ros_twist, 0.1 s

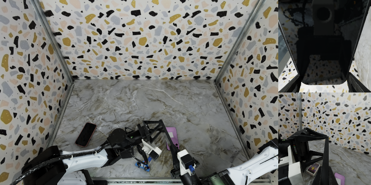R 85 -80 298, 93 37 2, 36 -92 15, 9. L 188 -36 278, 37 -92 15, 9 -13 -99, 74. Camera -138 62 889, 65 -1 -76, 0 -100 1

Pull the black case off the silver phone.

right_twist: {linear: {x: 0.007, y: -0.008, z: 0.004}, angular: {x: -0.04, y: -0.03, z: -0.02}}
right_gripper: {position: 0.000}
left_twist: {linear: {x: 0.000, y: 0.000, z: 0.000}, angular: {x: 0.00, y: 0.00, z: 0.00}}
left_gripper: {position: 0.055}
